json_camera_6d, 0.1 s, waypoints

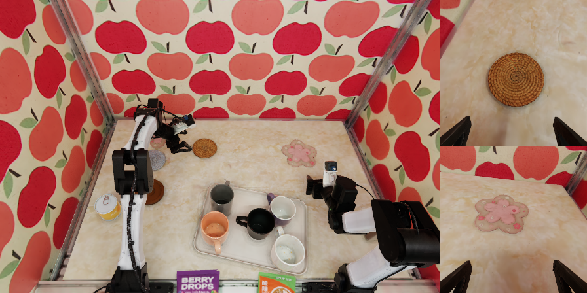R 379 115 955, 2 -47 88, 100 -7 -6, 92. L -138 -23 1051, 64 30 71, 28 77 -58, 89. Camera 879, 2 -63 -78
{"right": {"position": [0.379, 0.115, 0.955], "rotation": [-0.091, -0.882, -0.463, 0.996, -0.073, -0.057], "gripper": 0.092}, "left": {"position": [-0.138, -0.023, 1.051], "rotation": [0.715, -0.566, -0.410, 0.276, 0.768, -0.577], "gripper": 0.089}}

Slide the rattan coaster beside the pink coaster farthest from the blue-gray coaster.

{"right": {"position": [0.379, 0.115, 0.955], "rotation": [-0.091, -0.881, -0.463, 0.996, -0.072, -0.057], "gripper": 0.092}, "left": {"position": [-0.132, -0.013, 1.064], "rotation": [0.681, -0.599, -0.421, 0.272, 0.741, -0.614], "gripper": 0.090}}
